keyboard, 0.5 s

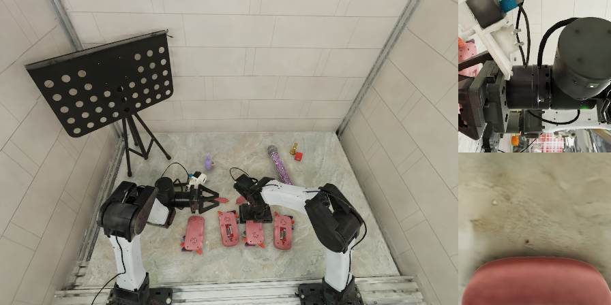R 123 882 371, 0 100 -1, 100 0 5, 67. L -26 759 398, 100 0 1, 0 -100 1, 53. Camera 902, 2 78 63, 100 -3 0

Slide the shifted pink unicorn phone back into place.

R> d1 r1 s1 z12 L> x1
